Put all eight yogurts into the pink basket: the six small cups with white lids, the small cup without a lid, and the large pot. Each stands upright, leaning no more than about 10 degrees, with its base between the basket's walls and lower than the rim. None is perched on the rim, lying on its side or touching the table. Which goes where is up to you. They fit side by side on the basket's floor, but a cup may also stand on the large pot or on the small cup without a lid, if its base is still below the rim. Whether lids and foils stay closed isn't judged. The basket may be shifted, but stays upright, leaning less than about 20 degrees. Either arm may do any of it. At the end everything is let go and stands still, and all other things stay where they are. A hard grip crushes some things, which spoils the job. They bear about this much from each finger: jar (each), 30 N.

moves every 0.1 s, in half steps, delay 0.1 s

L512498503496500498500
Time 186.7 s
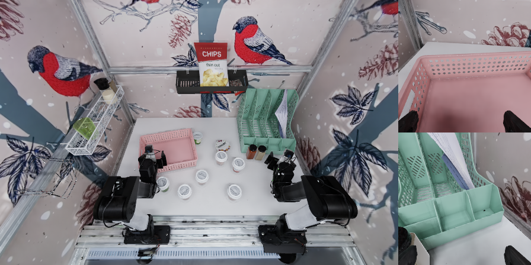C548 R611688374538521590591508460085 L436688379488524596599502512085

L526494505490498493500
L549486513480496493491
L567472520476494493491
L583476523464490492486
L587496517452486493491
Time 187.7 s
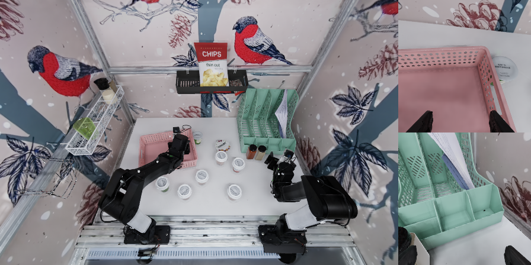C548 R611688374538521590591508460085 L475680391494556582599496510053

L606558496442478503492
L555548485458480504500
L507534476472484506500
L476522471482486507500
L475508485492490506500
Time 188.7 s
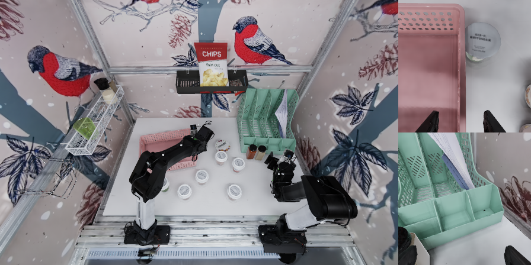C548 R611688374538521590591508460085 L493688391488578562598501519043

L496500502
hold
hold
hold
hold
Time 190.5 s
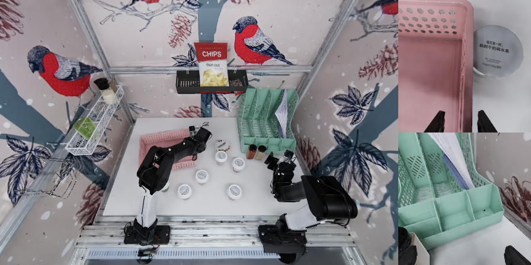C548 R611688374538521590591508460085 L490699399484576563597501524031

L506518492496506500494
L506518492496506500494
L506518492496504500494
L504512494496504500494
L504506496498502500494
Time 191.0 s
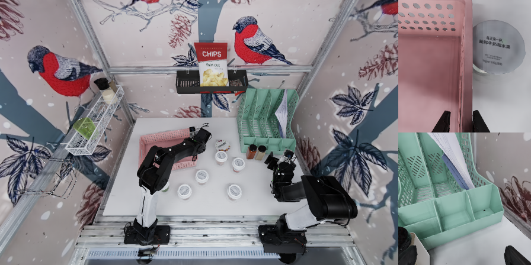C548 R611688374538521590591508460085 L490701398485577562597501522020

L504500498500502500494
L502498498500500500494
L500498500500500500495
L498500498500498500495
L498500498500498500495
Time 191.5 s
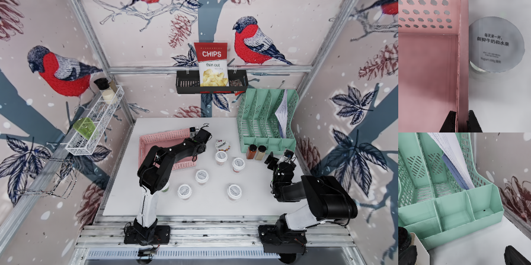C548 R611688374538521590591508460085 L491701398486577562598501521010

L498500498500498500495
L496500500500498500495
L482500503500498498507
L470498506
L449498509
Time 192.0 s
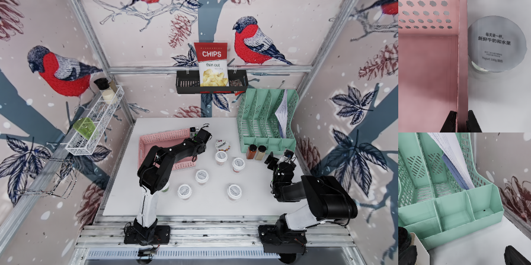C548 R611688374538521590591508460085 L490701398485577562598503520009

L429498514
L421498514
L427496512
L442496507
L452496503496504496500
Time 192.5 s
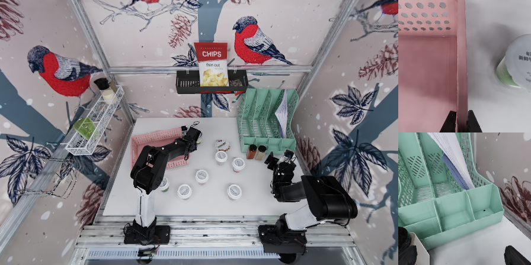C548 R611688374538521590591508460085 L477701401483576562597502523010

L464496502496506496500
L472496500496506496500
L484496497498506496500
L492496496498504496500
L498496494498504496500
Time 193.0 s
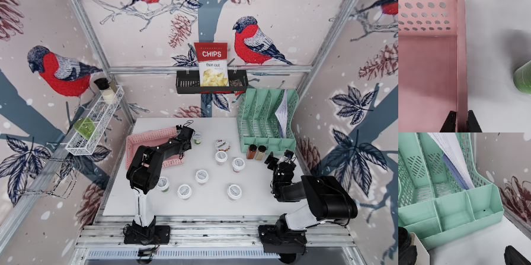C548 R611688374538521590591508460085 L470701403483576562597503523010

L498496496496504496500
L498496494496504496500
L498496496496504496500
L500496494
L502496494
L504496494
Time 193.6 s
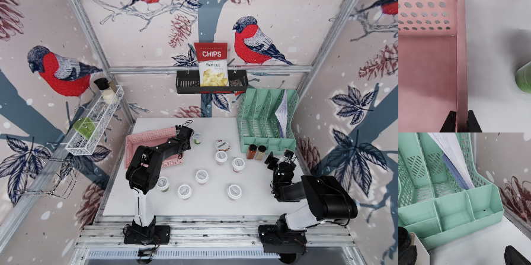C548 R611688374538521590591508460085 L470701403484577562597503522010

L504496496
L506496498
L506496500
L506496502
L506496502
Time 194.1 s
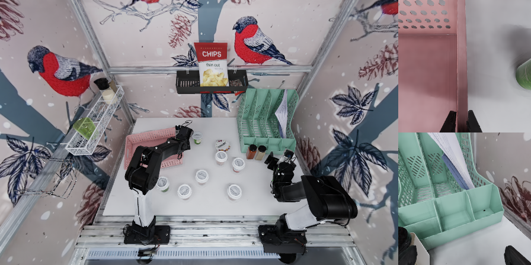C548 R611688374538521590591508460085 L469702402485578561598502521010

L506496502502500498529
L506496502502500498529
L498494504504498502518
L492490508506498506500
L490490507506498508500
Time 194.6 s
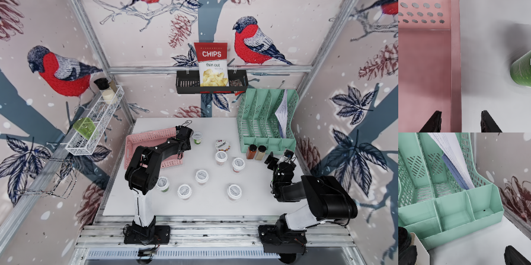C548 R611688374538521590591508460085 L471702401489580560598498520038

L490490507506498508500
L492466508506498506513
L496442506506498504513
L502400492504502504534
L507362482502504502527
